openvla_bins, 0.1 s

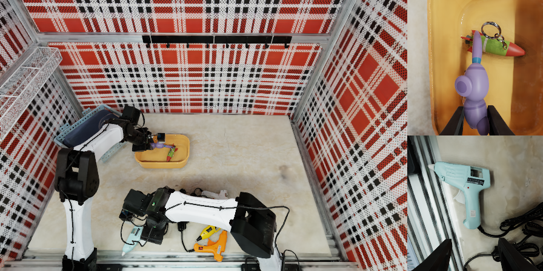R -169 325 772, -24 61 75, 17 -74 65, 55. L -240 44 1025, 34 32 88, 1 94 -34, 27. Camera 894, 1 -64 -77

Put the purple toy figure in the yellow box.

128 128 128 127 127 128 161 128 128 129 128 128 128 0
